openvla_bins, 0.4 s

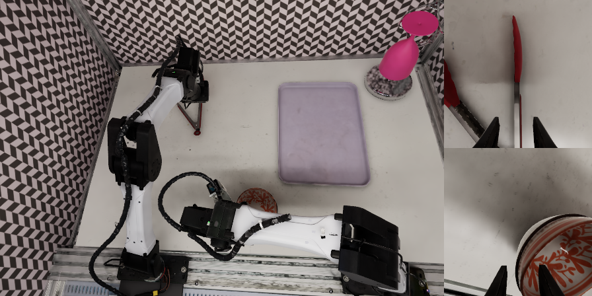R 47 189 764, 20 10 98, 83 -55 -12, 29. L -83 -180 962, 12 -3 99, 99 0 -12, 34. Camera 842, -12 -43 -90

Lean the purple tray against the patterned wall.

163 103 98 128 128 128 81 192 152 103 115 180 110 76
